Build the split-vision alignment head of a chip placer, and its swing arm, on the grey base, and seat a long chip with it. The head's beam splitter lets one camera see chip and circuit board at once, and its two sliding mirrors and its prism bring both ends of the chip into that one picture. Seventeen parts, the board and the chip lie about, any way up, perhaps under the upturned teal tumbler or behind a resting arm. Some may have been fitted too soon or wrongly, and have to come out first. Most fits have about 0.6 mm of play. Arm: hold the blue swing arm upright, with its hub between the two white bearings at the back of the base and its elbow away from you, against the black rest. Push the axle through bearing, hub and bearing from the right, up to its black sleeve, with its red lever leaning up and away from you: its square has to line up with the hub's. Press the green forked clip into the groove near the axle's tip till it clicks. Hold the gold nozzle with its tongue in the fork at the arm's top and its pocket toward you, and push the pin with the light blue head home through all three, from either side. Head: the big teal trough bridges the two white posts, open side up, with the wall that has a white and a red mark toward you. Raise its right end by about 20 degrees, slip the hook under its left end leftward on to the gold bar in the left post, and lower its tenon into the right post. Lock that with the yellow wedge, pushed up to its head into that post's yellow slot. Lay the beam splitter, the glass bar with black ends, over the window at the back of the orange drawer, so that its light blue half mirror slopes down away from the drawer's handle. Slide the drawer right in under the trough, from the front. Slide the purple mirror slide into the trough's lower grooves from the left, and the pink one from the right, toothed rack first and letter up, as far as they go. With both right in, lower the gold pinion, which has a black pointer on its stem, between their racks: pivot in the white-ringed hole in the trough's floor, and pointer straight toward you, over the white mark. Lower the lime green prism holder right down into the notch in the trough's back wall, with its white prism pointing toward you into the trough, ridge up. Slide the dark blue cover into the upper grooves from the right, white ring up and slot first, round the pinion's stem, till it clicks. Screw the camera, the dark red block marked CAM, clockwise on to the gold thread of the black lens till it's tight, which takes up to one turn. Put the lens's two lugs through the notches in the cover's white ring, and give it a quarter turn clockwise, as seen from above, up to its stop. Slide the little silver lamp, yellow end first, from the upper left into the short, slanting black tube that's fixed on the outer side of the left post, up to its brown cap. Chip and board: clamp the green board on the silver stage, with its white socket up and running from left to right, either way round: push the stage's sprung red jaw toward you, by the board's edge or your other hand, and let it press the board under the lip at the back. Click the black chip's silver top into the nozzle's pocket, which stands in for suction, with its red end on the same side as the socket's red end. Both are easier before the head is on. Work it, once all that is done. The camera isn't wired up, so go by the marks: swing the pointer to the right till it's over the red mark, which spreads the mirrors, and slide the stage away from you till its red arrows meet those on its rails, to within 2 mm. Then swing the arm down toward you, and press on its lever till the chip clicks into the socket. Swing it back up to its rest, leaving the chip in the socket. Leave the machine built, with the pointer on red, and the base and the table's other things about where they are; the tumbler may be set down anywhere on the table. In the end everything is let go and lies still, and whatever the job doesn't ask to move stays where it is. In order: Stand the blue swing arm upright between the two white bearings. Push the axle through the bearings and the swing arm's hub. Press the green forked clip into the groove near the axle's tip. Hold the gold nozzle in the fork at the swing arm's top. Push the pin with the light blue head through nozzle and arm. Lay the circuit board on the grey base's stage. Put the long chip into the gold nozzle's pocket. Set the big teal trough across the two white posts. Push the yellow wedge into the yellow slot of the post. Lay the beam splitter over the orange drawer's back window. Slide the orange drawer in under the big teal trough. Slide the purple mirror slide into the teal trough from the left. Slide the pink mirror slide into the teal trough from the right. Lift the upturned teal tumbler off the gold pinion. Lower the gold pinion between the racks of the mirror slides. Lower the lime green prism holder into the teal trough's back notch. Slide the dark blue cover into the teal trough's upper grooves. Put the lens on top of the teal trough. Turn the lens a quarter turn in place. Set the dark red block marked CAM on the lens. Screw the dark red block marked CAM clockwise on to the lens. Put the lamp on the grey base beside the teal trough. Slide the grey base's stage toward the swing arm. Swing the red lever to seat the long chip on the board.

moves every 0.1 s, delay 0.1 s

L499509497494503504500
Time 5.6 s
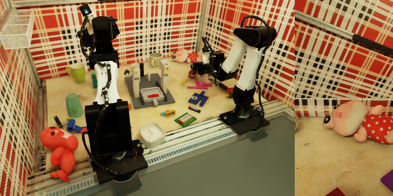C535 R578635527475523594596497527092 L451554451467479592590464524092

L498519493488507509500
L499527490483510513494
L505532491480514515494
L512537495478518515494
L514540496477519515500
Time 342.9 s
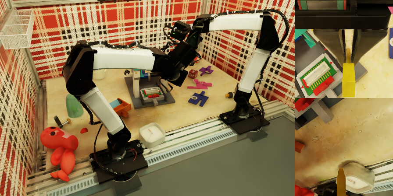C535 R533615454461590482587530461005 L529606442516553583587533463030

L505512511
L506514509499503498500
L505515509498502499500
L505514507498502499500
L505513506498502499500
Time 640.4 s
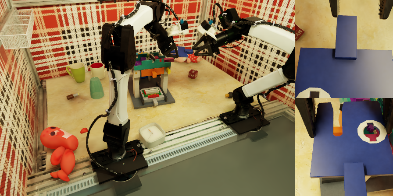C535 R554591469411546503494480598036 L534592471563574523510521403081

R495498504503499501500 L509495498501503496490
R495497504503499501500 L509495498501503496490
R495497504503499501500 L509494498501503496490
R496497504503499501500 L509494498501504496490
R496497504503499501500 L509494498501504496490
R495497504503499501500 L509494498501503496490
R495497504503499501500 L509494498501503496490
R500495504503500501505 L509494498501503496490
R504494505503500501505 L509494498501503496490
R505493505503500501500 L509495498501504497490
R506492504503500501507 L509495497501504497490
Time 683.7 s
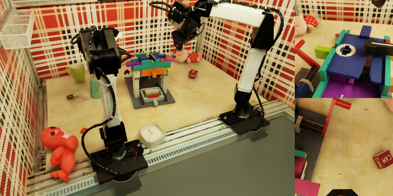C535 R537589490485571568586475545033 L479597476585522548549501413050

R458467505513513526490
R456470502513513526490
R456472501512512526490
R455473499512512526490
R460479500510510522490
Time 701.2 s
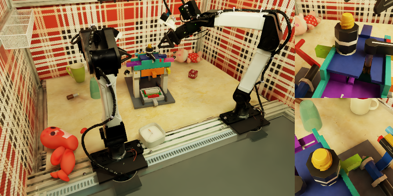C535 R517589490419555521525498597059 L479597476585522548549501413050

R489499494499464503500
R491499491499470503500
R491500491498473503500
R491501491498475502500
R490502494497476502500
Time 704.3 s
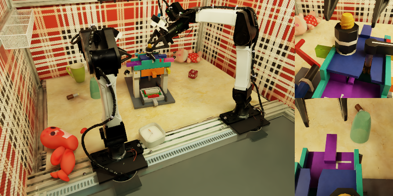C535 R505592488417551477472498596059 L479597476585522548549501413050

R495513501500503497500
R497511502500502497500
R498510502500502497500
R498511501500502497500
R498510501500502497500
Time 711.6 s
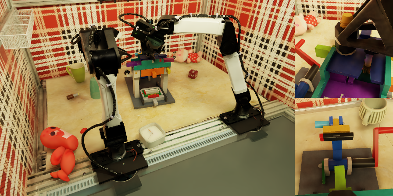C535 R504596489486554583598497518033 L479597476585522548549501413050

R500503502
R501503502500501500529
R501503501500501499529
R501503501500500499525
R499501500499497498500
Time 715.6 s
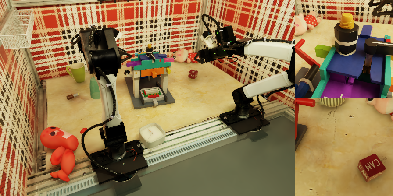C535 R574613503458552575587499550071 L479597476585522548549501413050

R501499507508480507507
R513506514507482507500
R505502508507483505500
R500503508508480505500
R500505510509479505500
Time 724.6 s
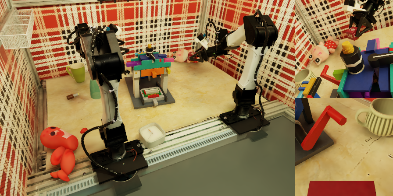C535 R565620529414539534536499593044 L477585473584511553545541421050

R486462475499487501490 L500496498505501501500
R483456474499485501490 L500499498503501501500
R487462478500488502490 L500500498
R486462475500488502490 L500499498
R485463473499487502490
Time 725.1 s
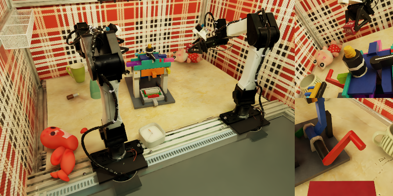C535 R560609525412540524526499597044 L477584473585510552543545422050

R480456471500485502490
R485462476501488502490
R484466475499488502490
R482469473497488501490
R477462471498486502490
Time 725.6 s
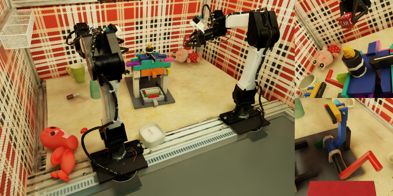C535 R553598519409540513513498599044 L477584473585509552543545422050

R482471477498489502490
R482476477496489502490
R480478477495489501490
R473471475496486501490
R481476479498489501490
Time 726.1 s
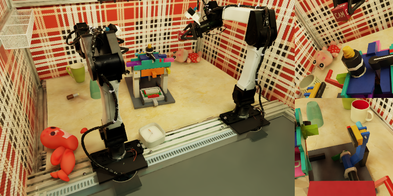C535 R544587513408540501500497600044 L477584472585509552543545422050

R481477477497489501490
R479480475496489501490
R472475473496487501490
R479481477497490501490
R479484478496490501490
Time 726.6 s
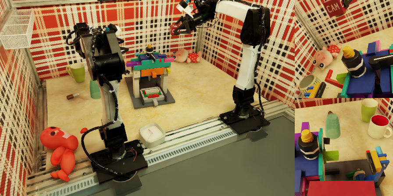C535 R533578507409540489486496599044 L477584472585509552543545422050

R477488476496490500490
R469486475496488500490
R477489477496490500490
R478495479496491500490
R476501478496491499490
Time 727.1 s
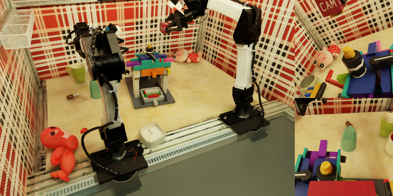C535 R521573499411540476472496596044 L477584473585509552543545422050

R472503478496490499490
R475502480497491500490
R482502484497495500490
R486500488498497500490
R486499490
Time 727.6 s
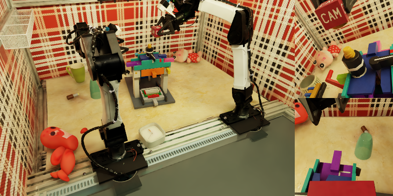C535 R511576492415540466463499593044 L477584473585509552543545422050

R486501491499498500490
R488502494
R492503498
R494502499
R494502498
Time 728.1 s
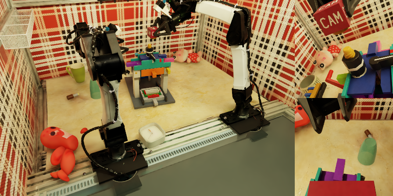C535 R507576489415539464461498592044 L477584473585509552543545422050

R493503497
R492504496
R493504497
R496504498
R498504500
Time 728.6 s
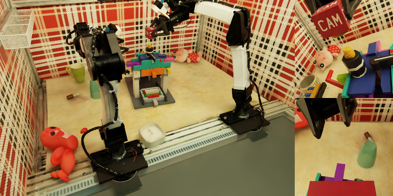C535 R504576488415539464461498592044 L477584473585509552543545422050

R499504501
R500503500
R500503500
R500503500
hold
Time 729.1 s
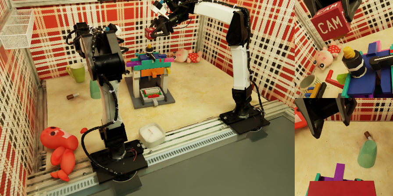C535 R504577488415539465461499592044 L477584473585509552543545422050

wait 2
R499504500500499500490
R497507499
R496509499
R496509499
R496505499
R497504500
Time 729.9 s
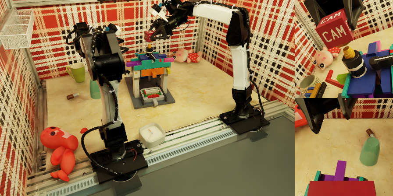C535 R503580488416540464460500592044 L477584473585509552543545422050

R498504500
R499504500
R500502500
R500498499
R501495499
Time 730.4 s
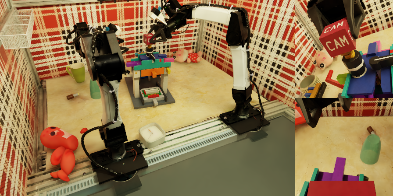C535 R502584488416540463460501592044 L477584473585509552543545422050

R501494499
R501493498
R501494498
R501494498
R502494498
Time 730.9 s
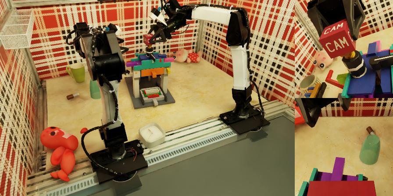C535 R502584488416540463460500592044 L477584473585509552543545422050

R502494498
R502494498
R502495499
R502495499
R501496499
R501498499
hold
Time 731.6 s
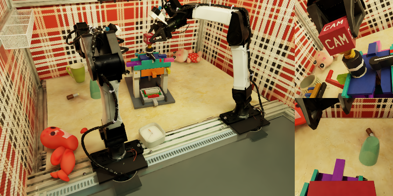C535 R502583488415539464460499592044 L477584473585509552543545422050

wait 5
R500502500
R500503500
R500503500
hold
R499500500
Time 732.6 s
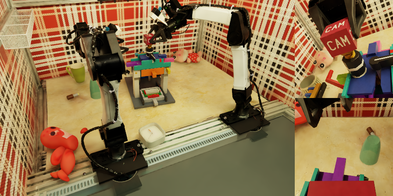C535 R502584488416540464460500592044 L477584473585509552543545422050

R499500500
R500501500
hold
R500501501
R500501501
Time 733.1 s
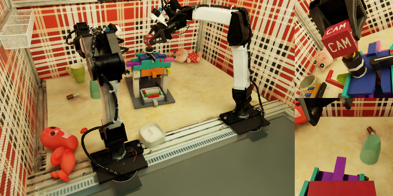C535 R502585488416540464460500592044 L477584473585509552543545422050

R500502501
R500503501
R500503501
R500503500
R500505501
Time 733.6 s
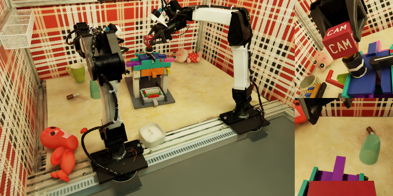C535 R502586487416539464460499592044 L477584473585509552543545422050

R500504501
R500505500
R500505500
R500505500
R500506501
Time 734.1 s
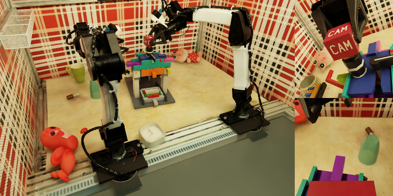C535 R502586488415539464460498592044 L477584473585509552543545422050

R500505501
R500505500
R500505500
R500505500
R500505500
R500505500
R500505501
R500505501
R500505500
R500505500
R500505501
R500504501498502498490
R500504501498504498490
R500504501498510498490
R500504502498516498490
R499503502498521497490
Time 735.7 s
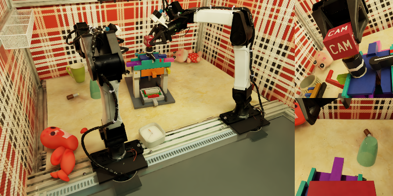C535 R503586488413537467463497593044 L477584473585509552543545422050

R498503503498523496490
R498504504496524496490
R498504504496524497490
R499504504496525497490
R499504504496525498490
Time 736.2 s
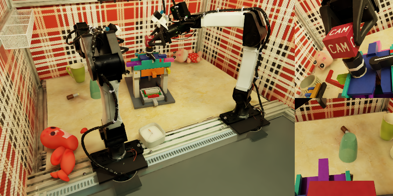C535 R502586488408537490488496599044 L477584473585509552543545422050

R500505504496525498490
R500506504496524498490
R501506504496524498490
R501506505496524498490
R502506504496524498490
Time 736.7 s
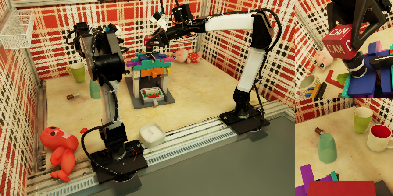C535 R502586488409537516516497599044 L477584473585509552543545422050

R502506504496524498490
R503506504496524498490
R503506504497524499490
R503506504497524499490
R504506504497524499490
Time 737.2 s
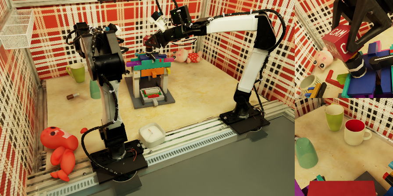C535 R502586489418538542545497589044 L477584473585509552543545422050

R504506504497524499490
R503506504498524499490
R502505504498524499490
R503505504498524499490
R503505504498524499490
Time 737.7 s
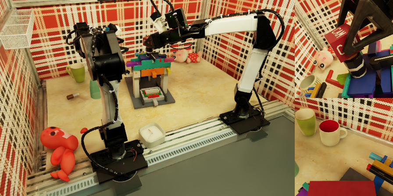C535 R502586489430537561566498576044 L477584473585509552543545422050

R503505504498524499490
R503504503498524499490
R504504503498524499490
R504504503498524500490
R504504503499523500490
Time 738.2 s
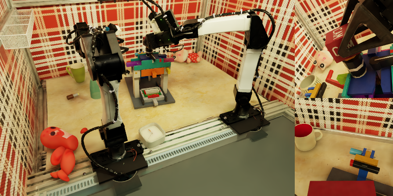C535 R503586490452538579585498552044 L477584473585509552543545422050

R504504502499523500490
R504504502499523500490
R503504501499517500490
R503504501499511501490
R503504501499505501490
